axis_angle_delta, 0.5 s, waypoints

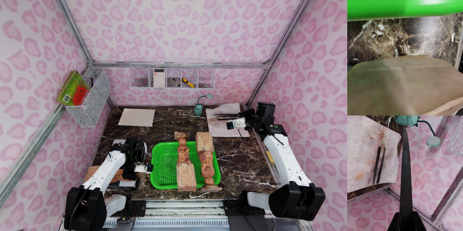R 395 -315 277, 81 9 -57, 52 31 79, 15. L 151 268 74, -9 -7 -99, -100 3 9, 52. Camera -119 52 889, 65 0 -76, -1 -100 -1

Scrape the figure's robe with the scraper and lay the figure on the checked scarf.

right position: 0.0 0.0 0.0; gripper: 0.0
left position: -1.3 -0.9 -2.2; rotation: -0.75 0.66 0.06 7.4; gripper: 1.4
